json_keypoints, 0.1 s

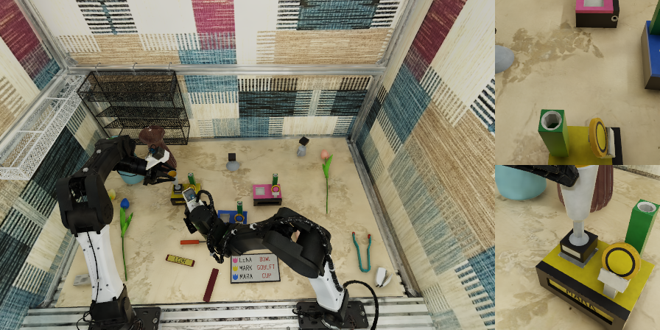R 326 129 117, 77 53 -36, 56 -83 -1, 31. L 440 207 150, 5 -86 -51, -100 -5 -2, 35. Camera -116 -60 887, 62 -1 -78, -3 -100 -1
{"right": {"points": [233.3, 66.0, 159.6, 311.5, 150.5, 117.1, 340.3, 108.0, 116.7]}, "left": {"points": [433.2, 310.1, 210.8, 411.9, 205.5, 149.5, 467.1, 208.1, 150.8]}}

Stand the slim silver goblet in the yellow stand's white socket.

{"right": {"points": [233.1, 66.1, 159.5, 311.4, 150.8, 117.3, 340.5, 107.7, 116.8]}, "left": {"points": [431.4, 309.8, 212.9, 427.6, 204.4, 154.9, 447.5, 205.5, 154.9]}}
